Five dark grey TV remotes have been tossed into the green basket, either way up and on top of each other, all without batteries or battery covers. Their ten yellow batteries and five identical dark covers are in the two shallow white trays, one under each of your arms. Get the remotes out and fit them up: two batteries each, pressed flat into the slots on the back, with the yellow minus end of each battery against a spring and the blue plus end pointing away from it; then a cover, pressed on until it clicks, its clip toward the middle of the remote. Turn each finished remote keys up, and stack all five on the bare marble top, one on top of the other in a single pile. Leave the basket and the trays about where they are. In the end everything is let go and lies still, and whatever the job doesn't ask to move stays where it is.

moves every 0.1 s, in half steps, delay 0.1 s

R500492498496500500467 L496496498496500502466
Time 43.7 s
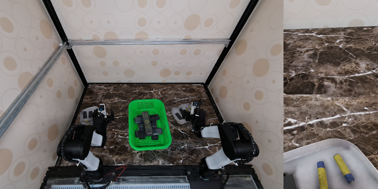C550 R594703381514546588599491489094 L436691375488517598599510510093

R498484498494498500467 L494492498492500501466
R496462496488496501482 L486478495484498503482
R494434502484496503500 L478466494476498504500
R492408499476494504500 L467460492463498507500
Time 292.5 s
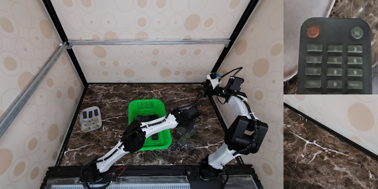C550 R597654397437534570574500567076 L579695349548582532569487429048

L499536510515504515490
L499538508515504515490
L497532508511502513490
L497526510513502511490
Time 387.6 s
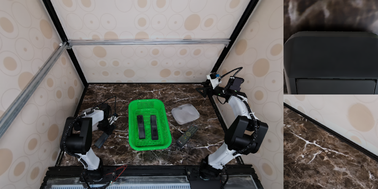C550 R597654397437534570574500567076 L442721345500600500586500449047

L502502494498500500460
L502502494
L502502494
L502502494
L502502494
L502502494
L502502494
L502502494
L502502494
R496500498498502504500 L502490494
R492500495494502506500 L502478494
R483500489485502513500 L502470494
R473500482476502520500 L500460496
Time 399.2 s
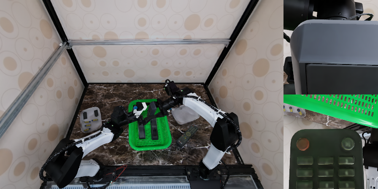C550 R514667349420556480536518408048 L518652348593498538537518409075

R500506502 L502504496
R502506502 L502504496
R502506502 L496504496
R500506502 L490506493
R506504502 L475506486
R512500503 L461506481
R530496502501500492490 L450512476494502504500
R546492499505500488490 L450520472490502505500
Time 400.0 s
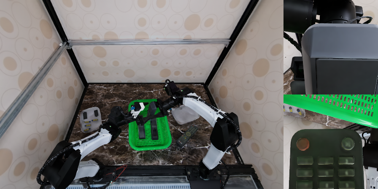C550 R514667349420556479536517408048 L513650347592496538538520410075

R571490495512502479490 L464536477477500506500
R587490488518504471490 L477548482467500508500
R573488485518502475490 L491550489467500508500
R580492480518500471490 L498556498459496509500
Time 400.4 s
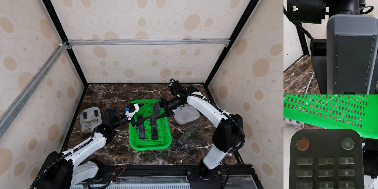C550 R524666349425564485535519408048 L508651345592499539538515409075

R586506476519500465490 L502558500453492509500
R582514478515500463490 L504552502455492507500
R590516475517500461490 L506546504455488507490
R594518473517500457490 L507540509455486507490
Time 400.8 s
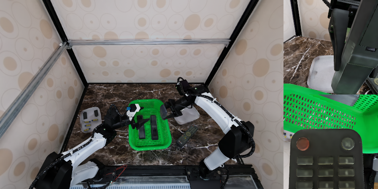C550 R535664346434574492537524410048 L509658345591510540540500408071

R590520475513500459490 L507534509459486507494
R594518475513500457490 L507536511459484507500
R598520473515500455490 L507542513457484509500
R592520475513500459490 L507544511459484509500
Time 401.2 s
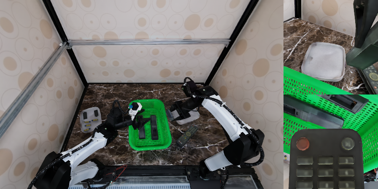C550 R547665343447585500540525412048 L510661345588519543546486412066

R596518473513498457490 L507544513459484511500
R600516475513498455490 L507546511459482511500
R592518477511498457490 L505540510463484511500
R596518475511498455490 L505544508461482513500
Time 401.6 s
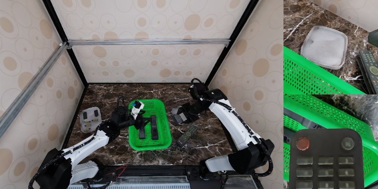C550 R559666340462592508544526414048 L512666346585529545552474419066

R602516473511496453490 L505544508461480513500
R594516477509498457490 L506542506465482513500
R598514475511496455490 L503546508463480515500
R600514475511496453490 L503552510459476517500
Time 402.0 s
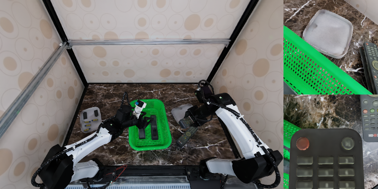C550 R570667337477596515549525416048 L514670347579540545559466427066

R604518476512496449490 L507554511456474521500
R602520477512496447490 L507558509456472523500
R590528481510496447490 L504560506458472525500
R583534488512496449490 L500562506458470525500
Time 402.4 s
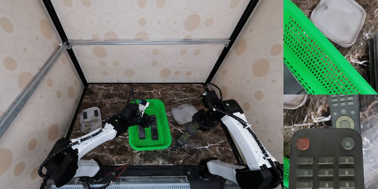C550 R583670332495598521554520418048 L517675349571555544568459440066

R568540499514496449490 L498562506460468527500
R558544506516496451490 L498562504462468527500
R543550513516498451490 L498560504466468530500
R535554517517498453490 L496562504468468532500
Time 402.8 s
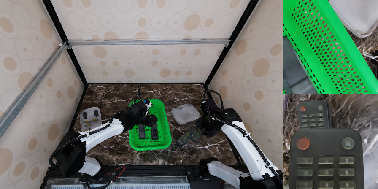C550 R589678330513596525560512421048 L520681350560569542579458456066

R529552520519502455490 L494560504469468534500
R528548522521504457490 L492562501471468534500
R526536524521506461490 L488562499473468536500
R526530524521506463490 L488562499475468536500
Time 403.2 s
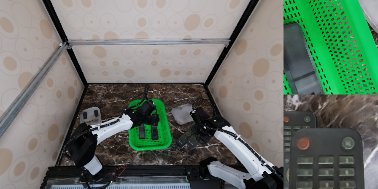C550 R590689329527592529565505424048 L523687352545580540589464471066

R524522522520508467490 L486562499479468539500
R523520520516506469490 L484560499481468539500
R523508518514506477490 L478548496486476531500
R521500516512506479490 L476544496490476531500
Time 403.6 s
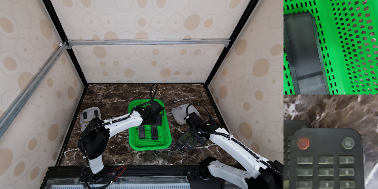C550 R591694331535587534565503424048 L525694353530588538595474484066

R521496514511506481490 L474540496492478531500
R519500509507504480490 L482538497492480529500
R522500506505504482490 L478536494492484525500
R520500505505504482490 L474534494492486525500
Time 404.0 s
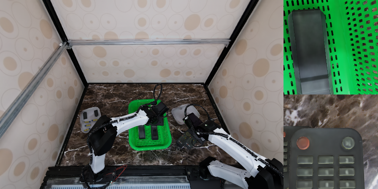C550 R591694332537586536565504424048 L526697353520590537598481491066

R520498505505502482490 L474532494494486526500
R520500505505502482490 L480532495496486526500
R520498503503502482490 L478532492496488524500
R520498503503502482490 L477530492494488524500
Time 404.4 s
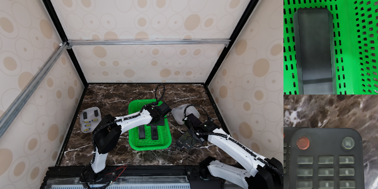C550 R591695332538585536565504424048 L527699354514592537599487496066

R520498505503502482490 L474526494496490524500
R520498503503504482490 L476522494497492520500
R520498503503504482490 L475522492497494518500
R520496503503502484490 L475520490497494516500
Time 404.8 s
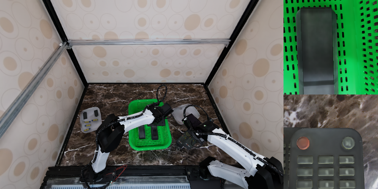C550 R591696332539585536565503424048 L527700354510592537599490498066

R520496503503502484490 L475520492497494516500
R520496503503502484490 L475520492497496516500
R518496503503502486490 L475520492495496516500
R514496503503502488490 L478516492495496514500
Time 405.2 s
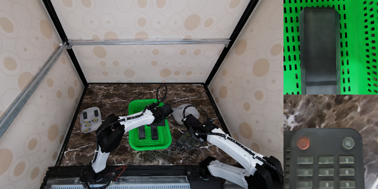C550 R592696332542583537564501423048 L525701354508592538600492499066

R508496503503500492490 L486510495497498510500
R504496500 L492502497
hold
hold
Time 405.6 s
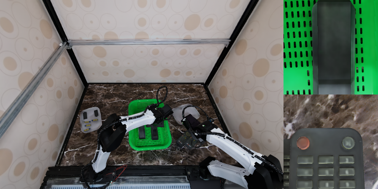C550 R594695333545581538564500423048 L523702353503593536600497500066

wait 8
R495504508
R491508513
R480520533
R471526546
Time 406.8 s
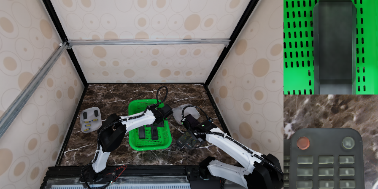C550 R593696333546581536564498423048 L523702353503593536600497500066

R473520546
R473514544508498507490
R473510544509498509490
R475514540508498507490
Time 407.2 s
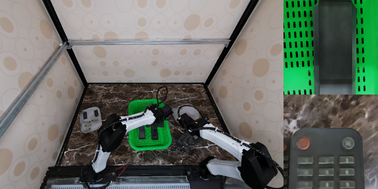C550 R591701338546581536564497423048 L523702353503593536600497500066

R477512534506498506490
R482512527506498506490
R486512521506498506490
R489516517
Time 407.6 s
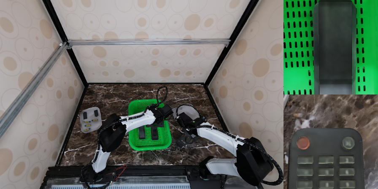C550 R589703341545581537564499423048 L523702353503593536600497500066

R491518511
R494520506
R496520506
R496518504
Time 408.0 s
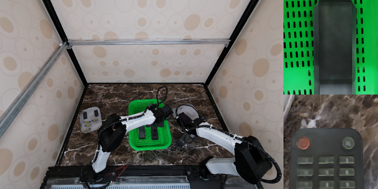C550 R588705342545581538564501423048 L523702353503593536600497500066

R496516504
R496510504
R496508504
R496508504
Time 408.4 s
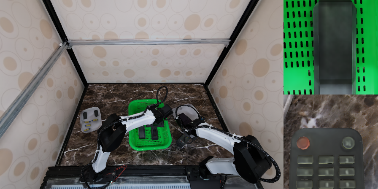C550 R588706342545581539564501423048 L523702353503593536600497500066

R498508502
R498508502
R498504500
hold
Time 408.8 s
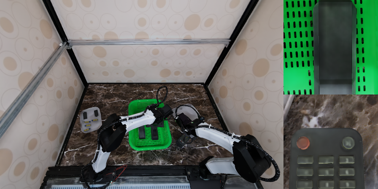C550 R588706342544581539565501424048 L523702353503593536600497500066

hold
hold
hold
R500502502 L502510500500500500495
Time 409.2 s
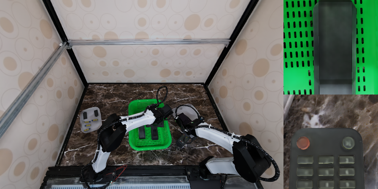C550 R587707342543581538565501424048 L523702353503593536600497500066

R498504502 L504522500500500500495
R498504502 L504542498
R498504502 L506564498
R500504502500500500526 L502580496496498504500
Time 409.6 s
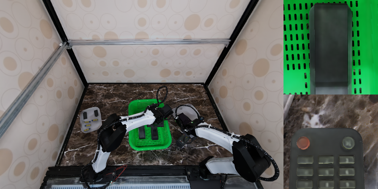C550 R587707342543581538566501424048 L524703354505593538600495500061

R500502502500500500526 L500586494493498508500
R500502502500500500523 L500586494493498508500
L497582492493498510500
R500492498 L495572490493500508500
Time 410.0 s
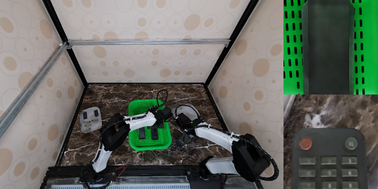C550 R587707343543581539566501425072 L525711354504593537600496501061

R498482496 L495564492493500508500
R489460485 L493556489493500508500
R483442481 L493552489493500510500
R481438485 L491548489493500510500
